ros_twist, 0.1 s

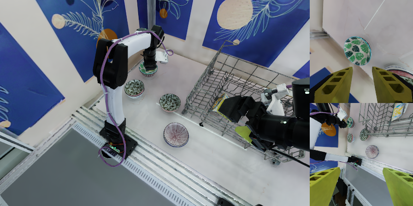R 142 -67 359, 27 65 -71, 13 -76 -64, 90. L 420 393 153, 32 27 -91, -70 -57 -42, 39. Camera -129 6 708, 49 31 -82, 54 -84 0

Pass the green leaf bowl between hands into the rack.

right_twist: {linear: {x: 0.000, y: 0.000, z: 0.000}, angular: {x: 0.00, y: 0.00, z: 0.00}}
right_gripper: {position: 0.091}
left_twist: {linear: {x: -0.018, y: 0.008, z: -0.113}, angular: {x: 0.07, y: 0.06, z: 0.00}}
left_gripper: {position: 0.038}
